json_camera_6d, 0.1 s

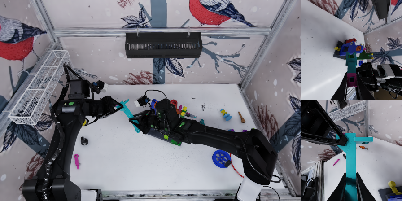R -79 82 765, -87 -7 48, 45 -46 76, 22. L -134 29 739, 66 0 75, 69 -38 -61, 16. Camera 876, 0 -65 -76
{"right": {"position": [-0.079, 0.082, 0.765], "rotation": [-0.172, -0.885, -0.432, 0.454, -0.460, 0.763], "gripper": 0.022}, "left": {"position": [-0.134, 0.029, 0.739], "rotation": [-0.278, -0.927, 0.252, 0.694, -0.375, -0.615], "gripper": 0.016}}

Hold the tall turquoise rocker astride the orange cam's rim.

{"right": {"position": [-0.080, 0.083, 0.763], "rotation": [-0.175, -0.881, -0.439, 0.443, -0.469, 0.764], "gripper": 0.012}, "left": {"position": [-0.134, 0.028, 0.739], "rotation": [-0.280, -0.927, 0.251, 0.693, -0.376, -0.615], "gripper": 0.011}}
